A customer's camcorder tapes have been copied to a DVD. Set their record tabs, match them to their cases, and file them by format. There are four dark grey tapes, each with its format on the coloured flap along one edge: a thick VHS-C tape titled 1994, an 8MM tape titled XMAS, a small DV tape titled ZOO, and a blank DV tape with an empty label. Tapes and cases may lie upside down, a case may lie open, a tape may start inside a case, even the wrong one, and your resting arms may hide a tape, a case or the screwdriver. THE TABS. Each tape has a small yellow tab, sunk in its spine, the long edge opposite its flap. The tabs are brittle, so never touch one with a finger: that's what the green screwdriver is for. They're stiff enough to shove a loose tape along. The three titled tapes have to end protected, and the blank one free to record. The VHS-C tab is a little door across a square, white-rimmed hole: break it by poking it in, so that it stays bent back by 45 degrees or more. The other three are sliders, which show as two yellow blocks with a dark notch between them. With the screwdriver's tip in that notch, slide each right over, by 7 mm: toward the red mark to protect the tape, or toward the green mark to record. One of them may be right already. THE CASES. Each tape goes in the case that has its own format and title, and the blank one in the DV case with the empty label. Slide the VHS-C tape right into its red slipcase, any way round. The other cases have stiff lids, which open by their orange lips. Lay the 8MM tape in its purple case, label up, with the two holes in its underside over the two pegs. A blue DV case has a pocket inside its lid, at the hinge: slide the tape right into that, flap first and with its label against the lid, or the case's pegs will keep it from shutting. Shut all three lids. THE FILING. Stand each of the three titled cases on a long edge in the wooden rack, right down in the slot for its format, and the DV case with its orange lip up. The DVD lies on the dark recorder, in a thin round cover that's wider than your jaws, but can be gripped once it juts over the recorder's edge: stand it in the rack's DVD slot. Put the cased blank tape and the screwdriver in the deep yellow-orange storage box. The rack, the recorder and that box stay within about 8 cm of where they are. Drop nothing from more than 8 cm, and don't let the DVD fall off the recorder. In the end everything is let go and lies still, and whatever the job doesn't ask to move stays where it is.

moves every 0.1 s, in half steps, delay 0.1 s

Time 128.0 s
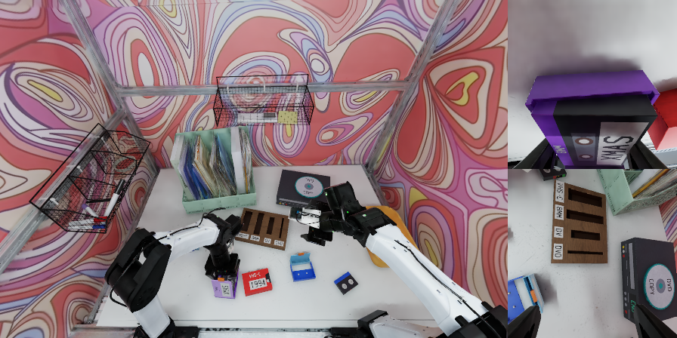C546 R538665344456578544523463590082 L471705312506594466599489490061

hold
L498506500501502506490
L500510500503504510490
L500512504503504514490
L503512508505504514490
L505508510509500511490
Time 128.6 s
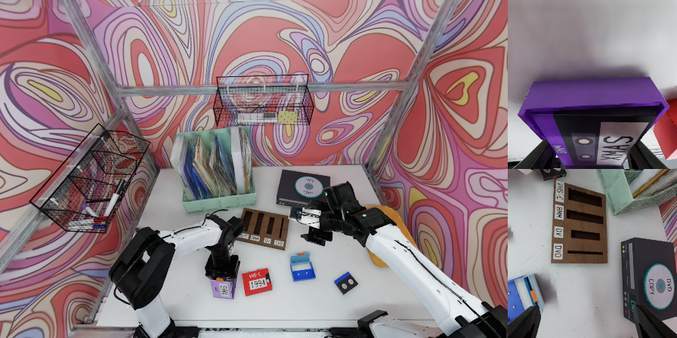C546 R538665344456578544523463590082 L470707312501594466599494488061

L505506512511498509490
L507508509511498507490
L507508507511498507490
L506508505512498505490
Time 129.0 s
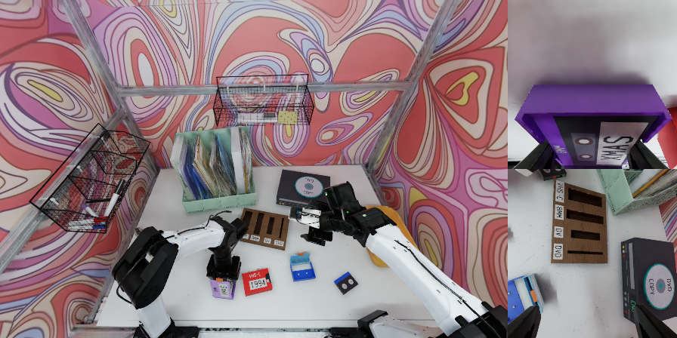C546 R538665344456578544523463590082 L470708312497595469599499487061

L506508505512498503490
L505508506510498499490
L505506506508498499490
L505506506508498499490
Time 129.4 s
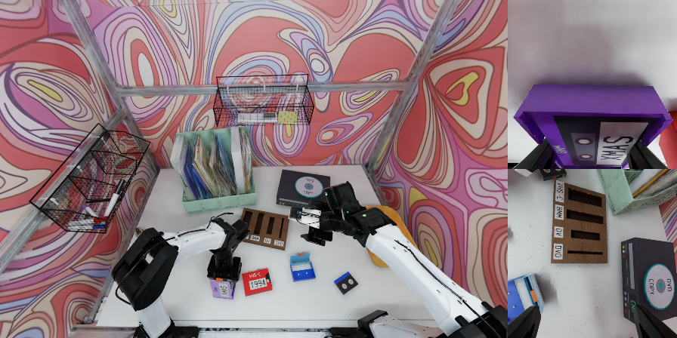C546 R538665344456578544523463590082 L470709312495596472599501487061

L505506506506498499490
L505506506506498499490
L505506506506500499490
L505506506506500499490
L505506506506500499490
L505506506506500499514
L505506506506500499512
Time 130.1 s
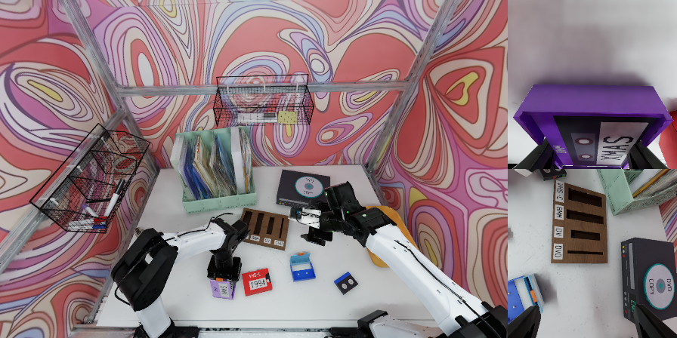C546 R538665344456578544523463590082 L470709312495596472599501487061

L505506506506500499510
L505500506
L502498504
hold
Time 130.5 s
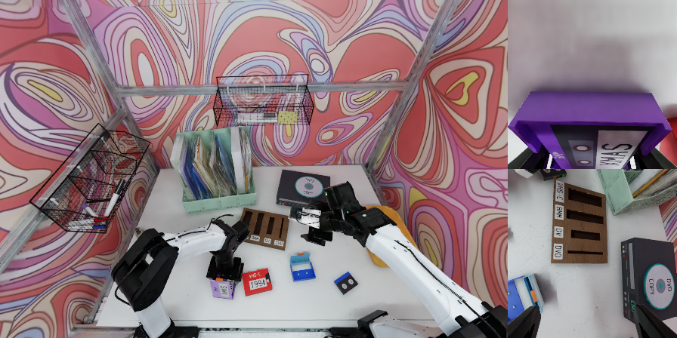C546 R538665344456578544523463590082 L471710312495596474599501487072

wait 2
L500478504
L501460508502498500500
L500434518504498502500
L496412524508498501500
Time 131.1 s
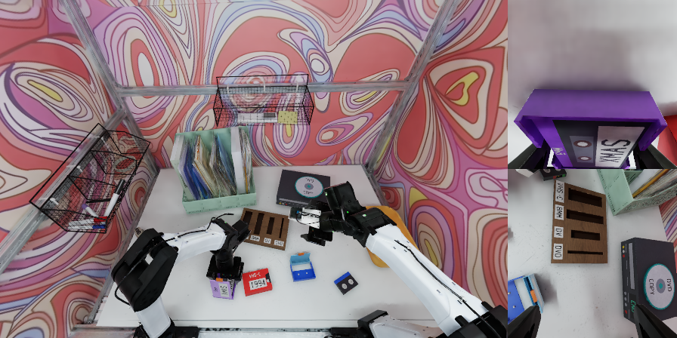C546 R538665344456578544523463590082 L471707314495597475599502487072

L481402540519498508500
L464402553529496515500
L442392571544492524500
L427380585555488529500
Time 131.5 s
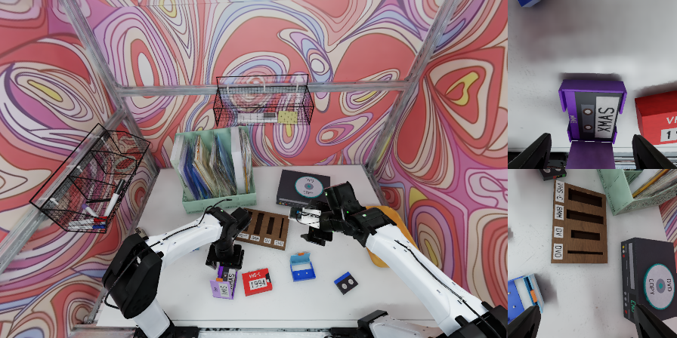C546 R538665344456578544523463590082 L471695321493599487599505488072

L417364586561484533500
L409356584563482535500
L402352571563480537500
L397350561563478537500
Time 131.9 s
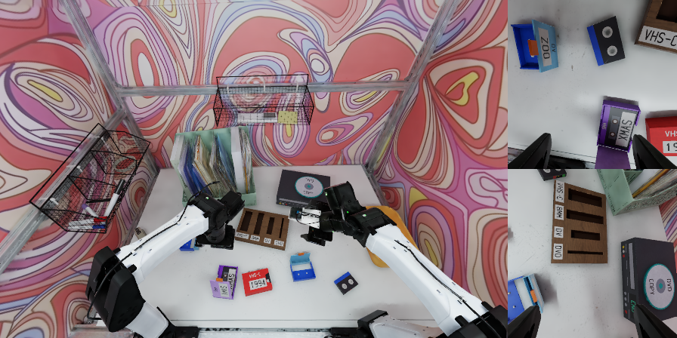C546 R538665344456578544523463590082 L462676334481597516598520498072

L394344547563476535500
L393338537563474533500
L440374499556486517500
L487412463547498504500
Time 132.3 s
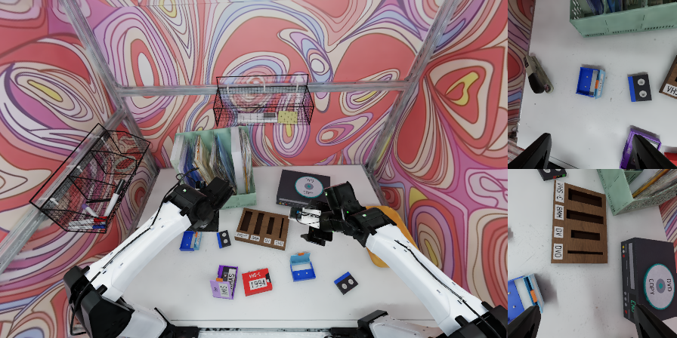C546 R538665344456578544523463590082 L450654342466584542594530516072

L540480426525512488500
L568532410506520477500
L574568401492522473500
L577580395483522467500
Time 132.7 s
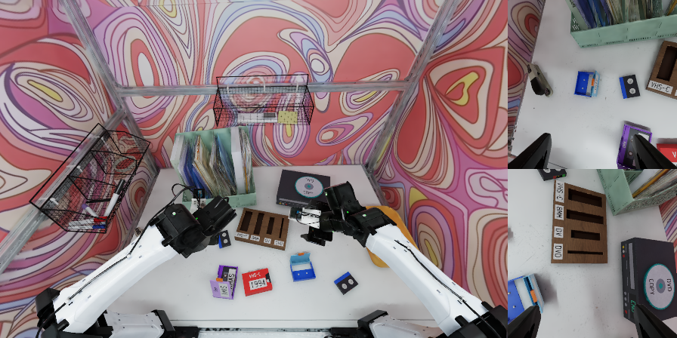C546 R538665344456578544523463590082 L456651329474579555596525510072

L572580387479522464500
L566578382477522462500
L549566397477518466500
L537556412477512472500
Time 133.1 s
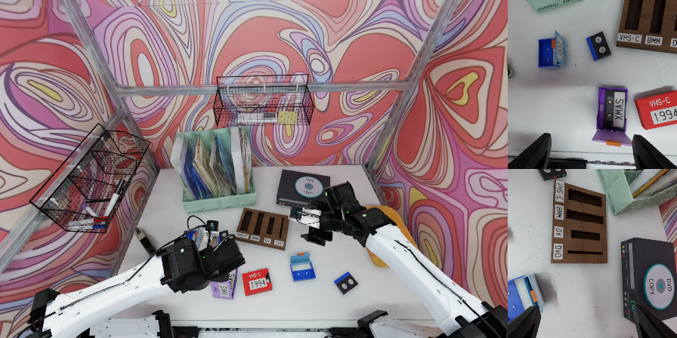C546 R538665344456578544523463590082 L466666308495588547599511489072

L526530450484504479500
L516514475491498487500
L511502491495498490500
L508502495497498492500
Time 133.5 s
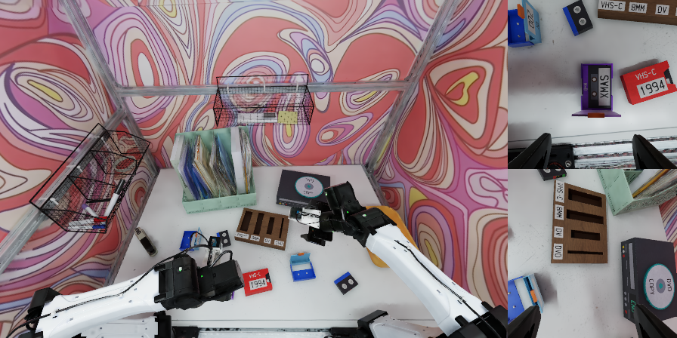C546 R538665344456578544523463590082 L469670302501591542599505487072

L506500497
L504500498
hold
hold
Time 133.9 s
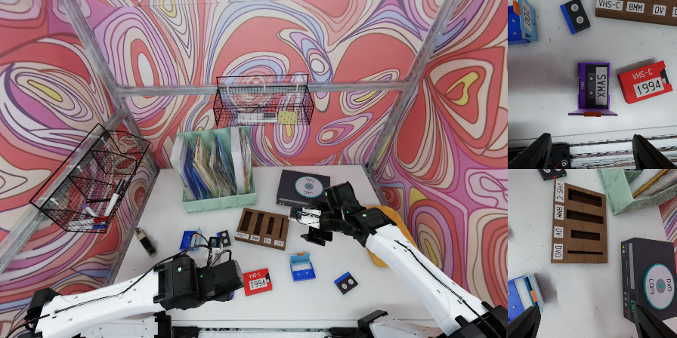C546 R538665344456578544523463590082 L469670302503591541599502487072

hold
hold
hold
L500500500500500502463
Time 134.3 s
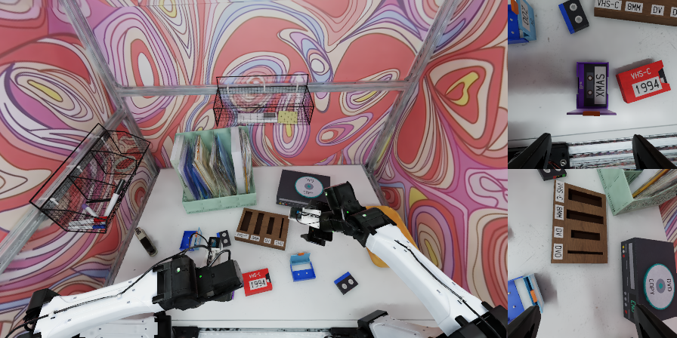C546 R538665344456578544523463590082 L469670302504591541599501487072

L498500500500500502463
L498500500500500502482
hold
hold
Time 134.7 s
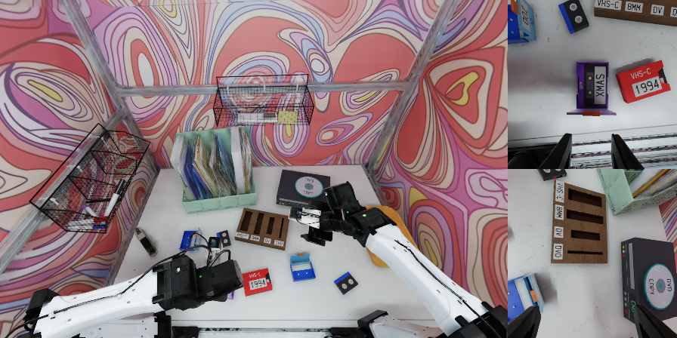C546 R538665344456578544523463590082 L469670302504591541599501487036

hold
L501518506
L503534512
L503544516
L508540519
L512532521
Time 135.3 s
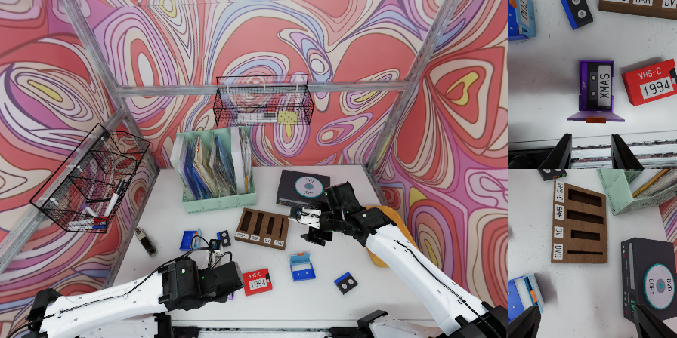C546 R538665344456578544523463590082 L468675303502591541599503488036

L514530519502504496500
L513520515502504496500
L513510509
L510502505
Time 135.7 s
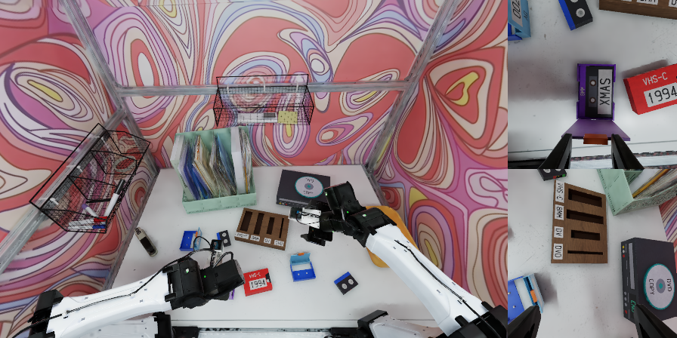C546 R538665344456578544523463590082 L469680305503591541599502489036

L506502503
L504502504
L502502502
hold
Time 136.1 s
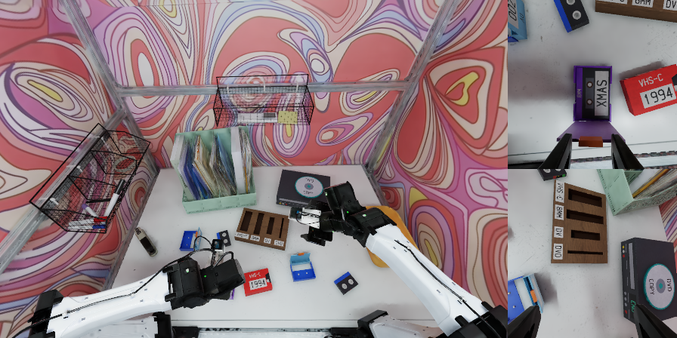C546 R538665344456578544523463590082 L470680305504591542599501488036

hold
hold
hold
L500502500500500500495
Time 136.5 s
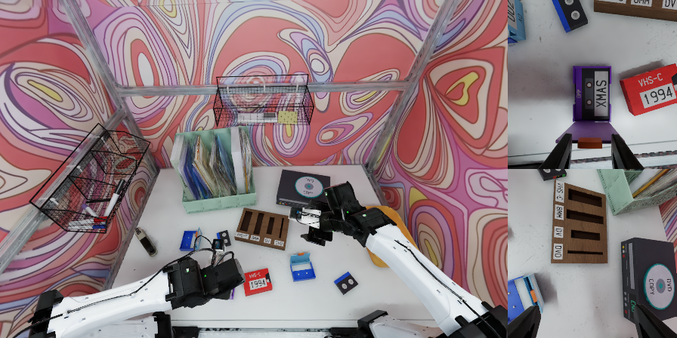C546 R538665344456578544523463590082 L470680305504591541599501487036

L500502500500500500495
L500500500500500500495
L500500500500500500495
L500498500500500500495
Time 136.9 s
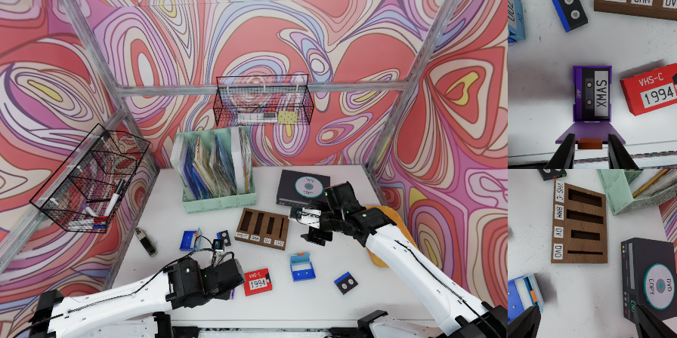C546 R538665344456578544523463590082 L470680305504591541599502487029

L500498500500500500495
L500498500500500500495
L500498500500500500495
L500498500500500500495
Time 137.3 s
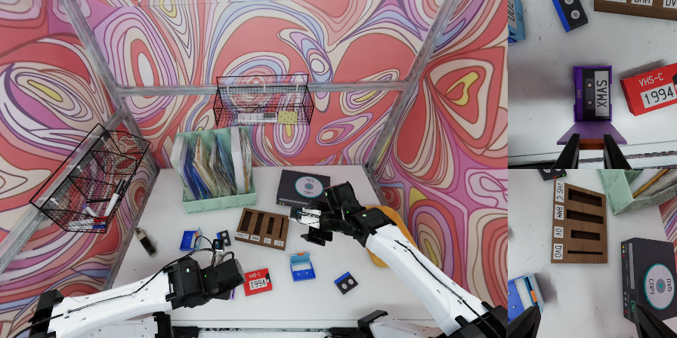C546 R538665344456578544523463590082 L470680305504591541599502487020

L500498500500500500495
L500498500500500500495
L500498500500500500495
L500498500500500500509
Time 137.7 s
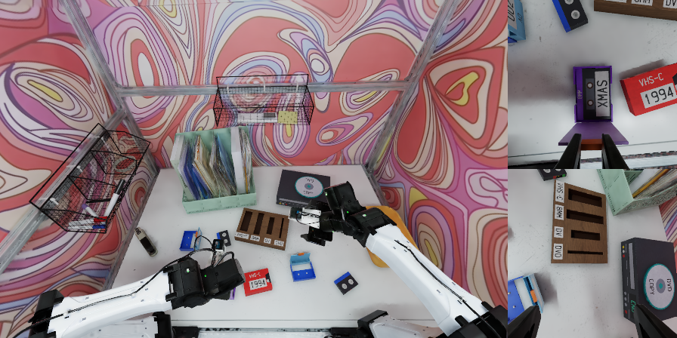C546 R538665344456578544523463590082 L470680305504591541599502487019

hold
hold
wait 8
L503506516484500501500
L507512530468500503500
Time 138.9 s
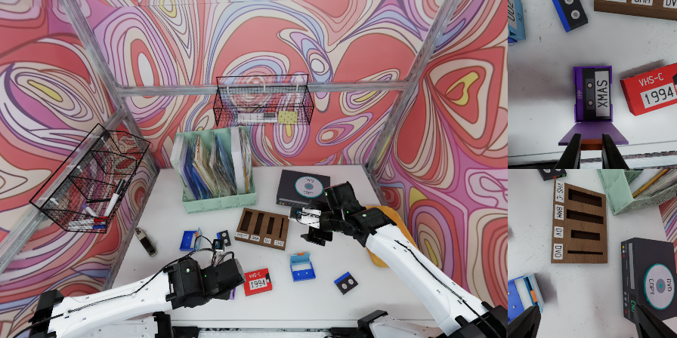C546 R538665344456578544523463590082 L470680306504592540599501487019

L507518538456502506500
L511522531450508504500
L512524523448512503500
L512526521446512503500
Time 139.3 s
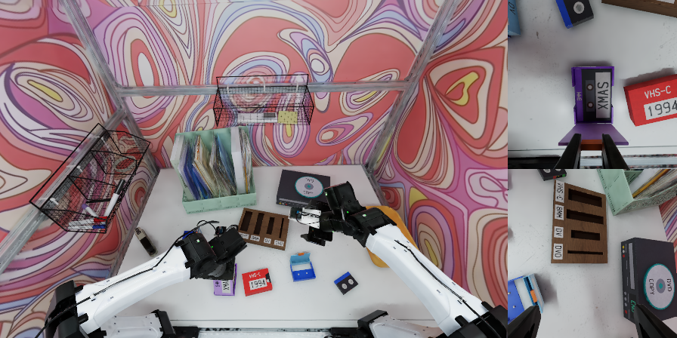C546 R538665344456578544523463590082 L470682314500598521600502492020

L512530517444512503500
L511530515444512503500
L509536513456510500500
L507540511466510499500
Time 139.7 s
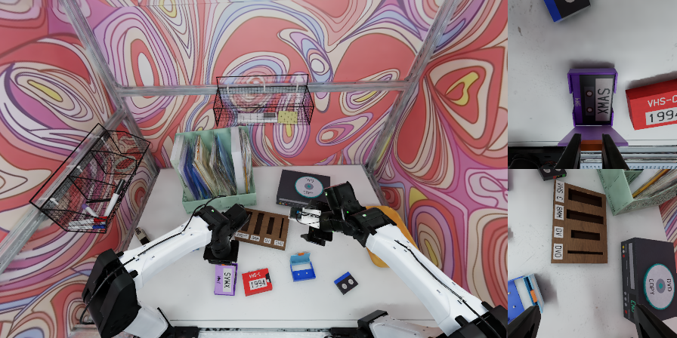C546 R538665344456578544523463590082 L472687321497600495600503491020

L507546511478508498500
L507552513484506499500
L505560512490504499500
L503562512494504501500
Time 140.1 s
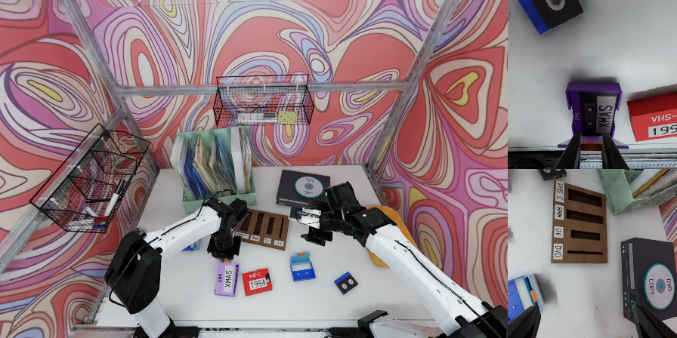C546 R538665344456578544523463590082 L473694326497599484599501488020

L501548506
L500548500
L498546498
L498546496
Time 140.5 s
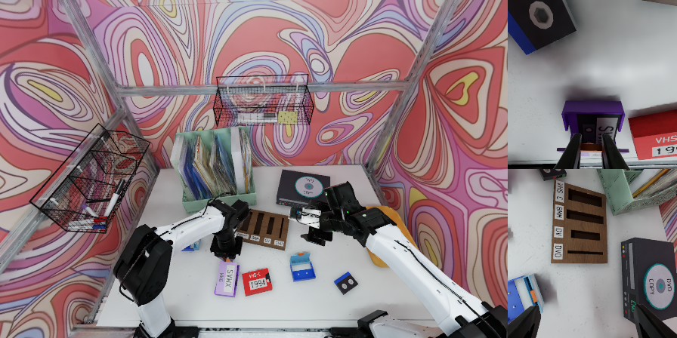C546 R538665344456578544523463590082 L473699328497599485599501487020

L497544494
L495540492
L495538490
L495534490
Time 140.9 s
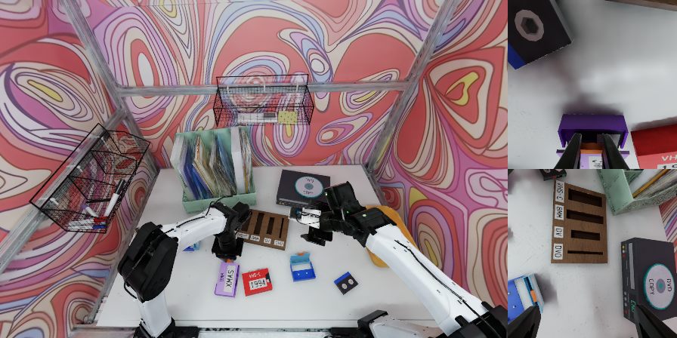C546 R538665344456578544523463590082 L474703329497599485599501487020

L495534488
L495534488
L495530488
L495524486494500501500
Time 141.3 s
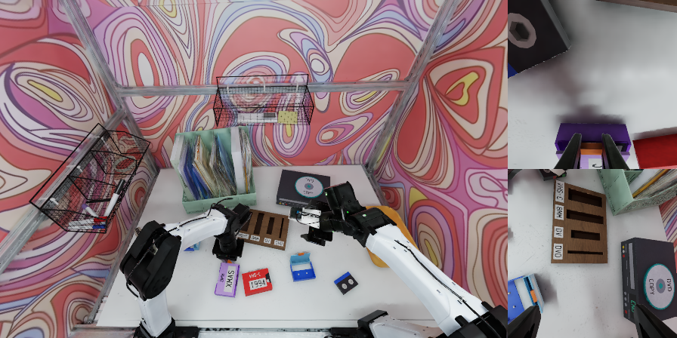C546 R538665344456578544523463590082 L474706329497599485599501486019

L493520487
L493518487
L495516486
L493516487494500503500
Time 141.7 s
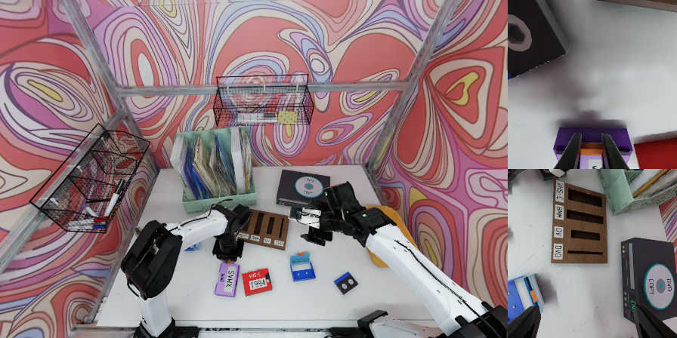C546 R538665344456578544523463590082 L474707329497599485599500486020

L495514486494500503500
L495510486494500503500
L495506490
L495506490
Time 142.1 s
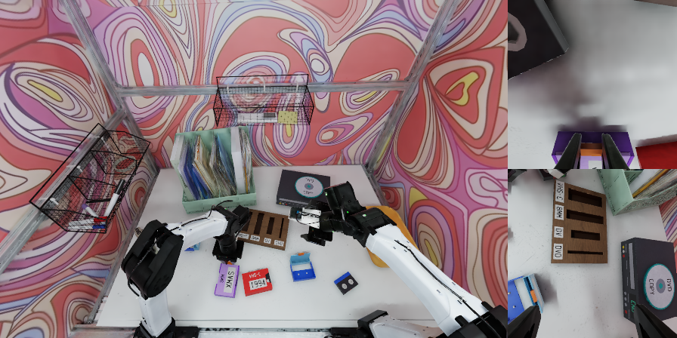C546 R538665344456578544523463590082 L473708329497599485599500486020

L495506490496500502540
L495506490496500502540
L497502492496500502540
L500496498500500500530
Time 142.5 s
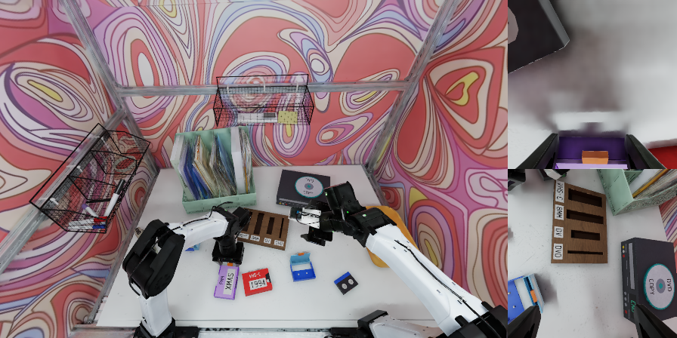C546 R538665344456578544523463590082 L473709327497598483599501486064

L502494500500500500520
L500494500500500500506
L500494502
L502494502
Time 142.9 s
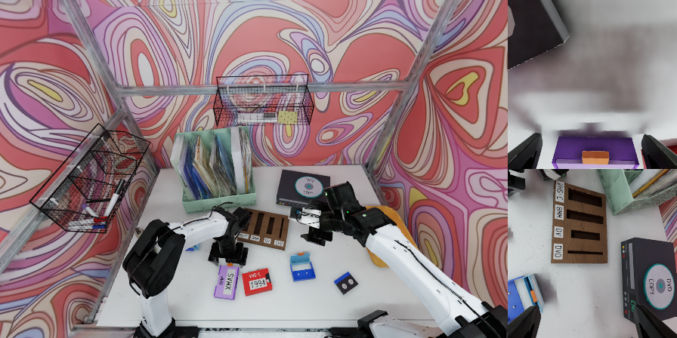C546 R538665344456578544523463590082 L472709327496598482599501487088

L502494504
L505482508
L505468510
L505450514
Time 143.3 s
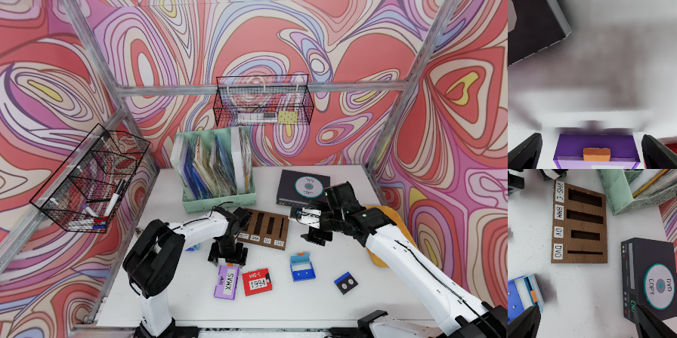C546 R538665344456578544523463590082 L473708327496598481599502487088

L503436512
L500426502498500500500
L495420492494500499500
L492448481488500501500
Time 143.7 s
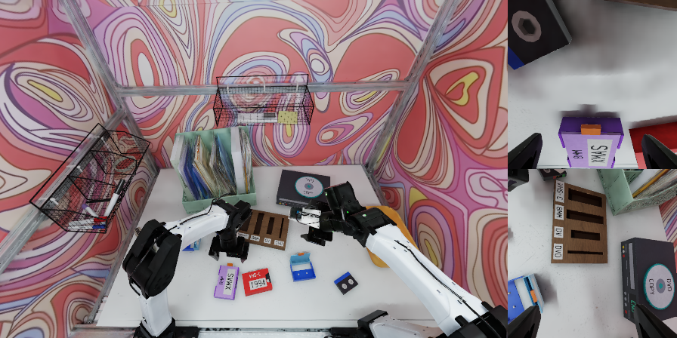C546 R538665344456578544523463590082 L474701329496598481599501486088

L489480471484500501500
L490498475486500501500
L492502483492500501500
L493502491
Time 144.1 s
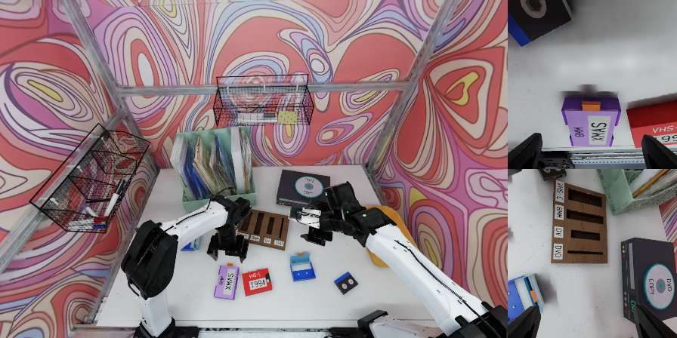C546 R538665344456578544523463590082 L474697327496597476599501486088

L493504493
L493504493
L493504493
L494502495
L496500498
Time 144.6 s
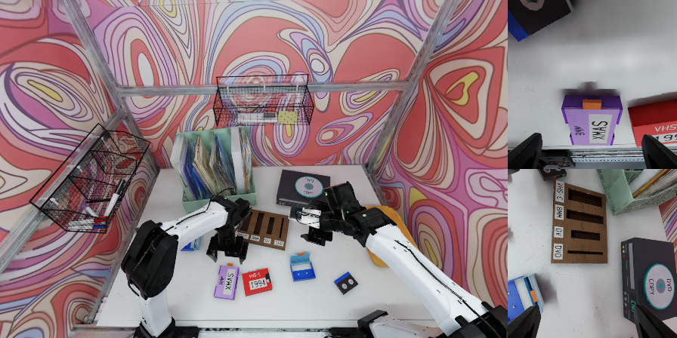C546 R538665344456578544523463590082 L473697326495597474599501486088

hold
hold
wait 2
L501520494
L505542488
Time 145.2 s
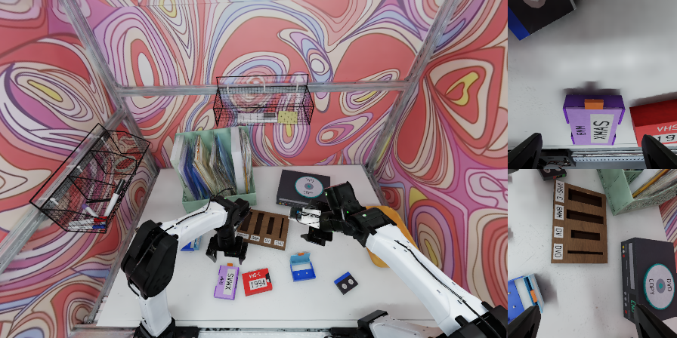C546 R538665344456578544523463590082 L473697325495596474599501486088

L507556489
L512558499
L517552507506500495500
L517548509504500496500
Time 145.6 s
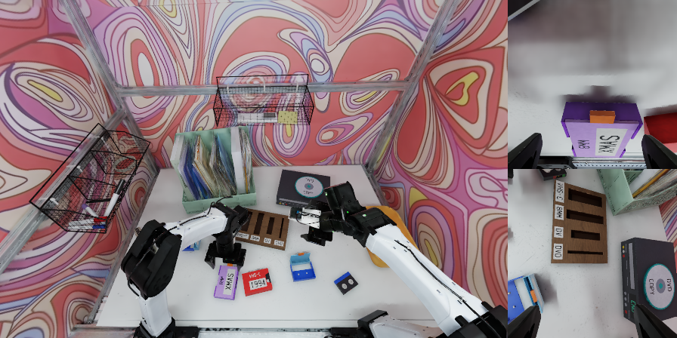C546 R538665344456578544523463590082 L471704322494596472599502486088

L517536509
L515522509
L513514507
L512512505
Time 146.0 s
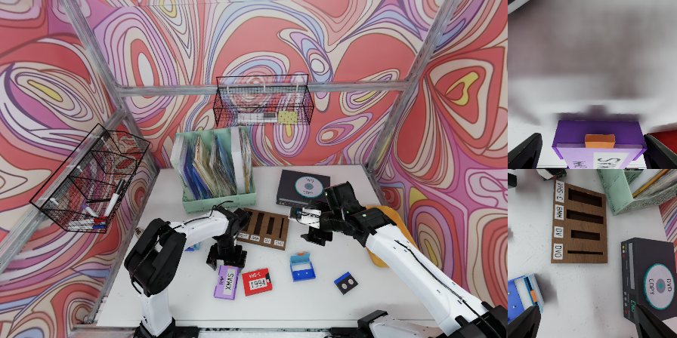C546 R538665344456578544523463590082 L471708323495596472599501486088

L510510503
L510510503
L508508501
L506506501
